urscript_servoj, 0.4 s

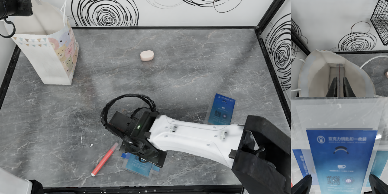R joints 62 109 69 -49 -1 83, 154 -3 33, 0 3 -100, -36 -93 -3, 91. L joints 3 99 102 -33 3 2, 510 332 347, 87 0 -50, 0 -100 0, 10. Camera 3 1 721, 47 -1 -88, 0 -100 1
servoj([1.0856, 1.8964, 1.2125, -0.8610, -0.0179, 1.4425]) # right
rq_move(5) # right
servoj([0.0516, 1.7259, 1.7852, -0.5826, 0.0589, 0.0417]) # left
rq_move(228) # left

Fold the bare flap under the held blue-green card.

servoj([1.0856, 1.8951, 1.2151, -0.8667, -0.0159, 1.4400]) # right
rq_move(3) # right
servoj([0.0552, 1.7249, 1.7801, -0.5897, 0.0609, 0.0436]) # left
rq_move(189) # left
